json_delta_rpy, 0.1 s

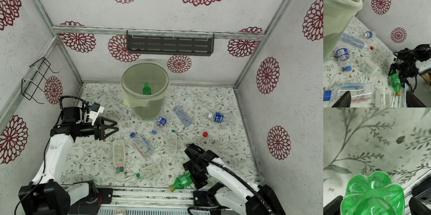R 93 -197 33, -13 14 -98, -88 -48 4, 85. L 260 183 263, 27 -94 -22, -74 -35 58, 69. Camera -92 -26 956, 56 0 -83, 2 -100 2

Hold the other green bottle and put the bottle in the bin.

{"right": {"grip": 0.90}, "left": {"position": {"x": 0.2, "y": 0.1, "z": -0.3}, "rotation": {"roll": 0.1, "pitch": 0.1, "yaw": 0.1}, "grip": 0.75}}
